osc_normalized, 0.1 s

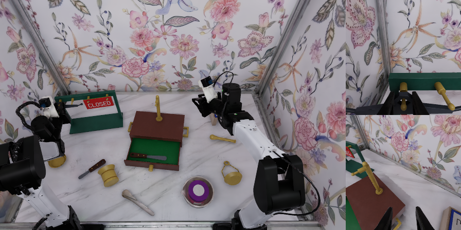R 457 -159 254, 74 57 -36, 61 -79 0, 32. L 480 452 194, 99 16 3, 16 -99 1, 24. Camera -144 -53 865, 64 0 -77, -1 -100 0

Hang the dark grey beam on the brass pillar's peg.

[0.000, 0.000, 0.000, 0.000, 0.000, 0.000, 0.31, -0.014, -0.002, 0.008, 0.000, 0.000, 0.000, 1.00]
